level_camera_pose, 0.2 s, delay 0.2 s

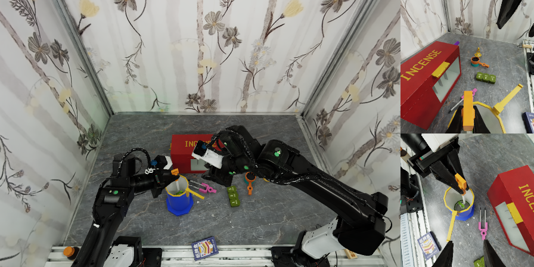R 30 592 325, -64 75 20, 31 0 95, 35. L -82 664 347, 86 34 39, 41 0 -91, 13. Camera 891, 1 77 63, 100 -1 0
R508648331436575520531500595035 L480666337586534539541500409013

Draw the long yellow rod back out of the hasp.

R508648331437575520531500595036 L479668337585535539542500409000
